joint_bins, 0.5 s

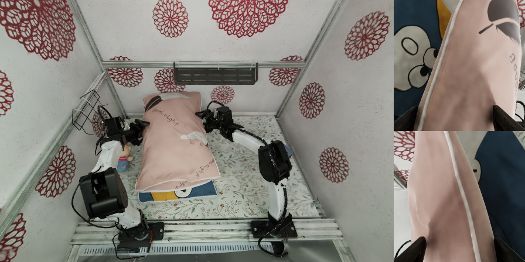R joints 26 122 95 7 -25 79, 522 29 213, 59 75 -30, -13 -28 -95, 75. L joints 17 91 69 -19 41 -50, 435 320 221, 73 -48 -48, 30 -40 86, 82. Camera -135 61 882, 65 -2 -76, -2 -100 1

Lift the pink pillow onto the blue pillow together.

132 138 123 138 130 128 203 135 132 113 138 132 133 220
